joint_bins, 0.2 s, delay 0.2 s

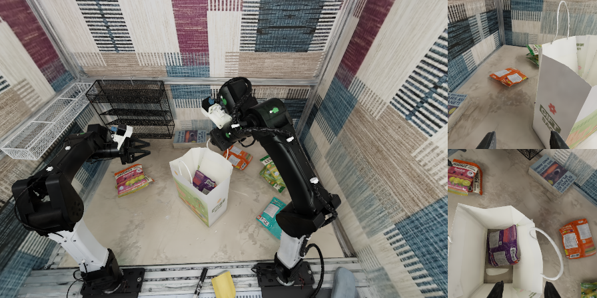R joints 36 102 141 -86 -2 -8, 319 -69 395, 50 42 -75, 68 -73 5, 33. L joints 11 104 91 -61 78 74, 395 213 272, 24 -95 -20, -97 -24 1, 44. Camera -109 -69 807, 68 -3 -73, -4 -100 1

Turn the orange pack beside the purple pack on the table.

109 137 122 132 133 144 94 128 128 128 128 128 128 125
